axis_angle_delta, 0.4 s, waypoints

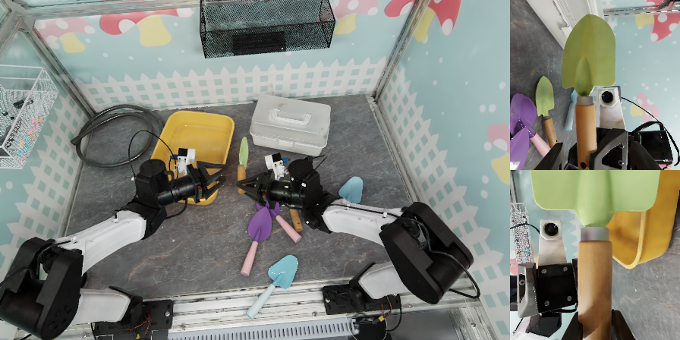R 283 -9 163, 36 90 -24, -9 -22 -97, 22. L 312 45 184, 39 -90 -19, 5 -19 98, 50. Camera -82 -26 845, 52 -2 -85, -8 -100 -2

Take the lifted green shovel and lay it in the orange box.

right position: 0.0 0.5 1.6; rotation: 0.50 -0.85 0.17 4.2; gripper: 0.0
left position: 0.1 -0.3 0.8; rotation: -0.47 -0.75 -0.47 2.1; gripper: 5.0
